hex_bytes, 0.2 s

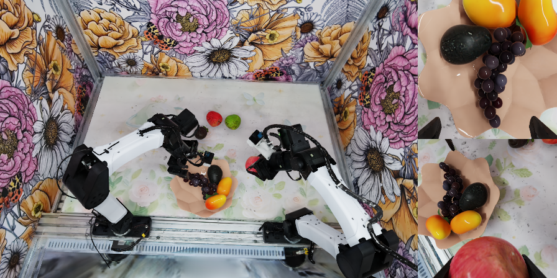R 174 791 372, -56 78 26, 63 20 75, 61. L -47 848 390, 33 94 -12, -29 -2 -96, 88. Camera 982, 2 86 51, 100 -2 0

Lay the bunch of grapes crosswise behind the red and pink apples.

8008057FC7FF8128049958427E38377DD7DB8AD12F
